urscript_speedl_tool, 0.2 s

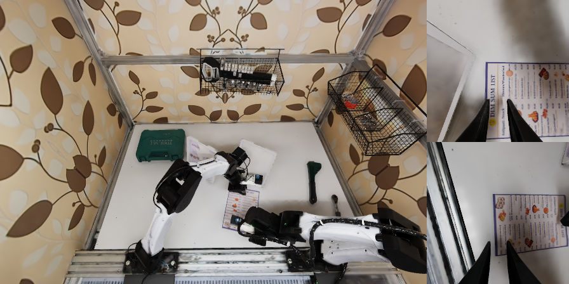R 123 834 233, -40 88 24, 26 -14 96, 25. L 129 855 410, 46 87 -15, -22 -5 -98, 29. Camera 885, -1 77 63, 100 1 0

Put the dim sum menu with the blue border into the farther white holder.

speedl(in_tool([-0.024, 0.012, 0.032, 0.17, 0.03, 0.13]), a=5) # right
rq_move(185) # right
speedl(in_tool([-0.005, -0.003, 0.009, 0.00, 0.00, 0.00]), a=5) # left
rq_move(174) # left
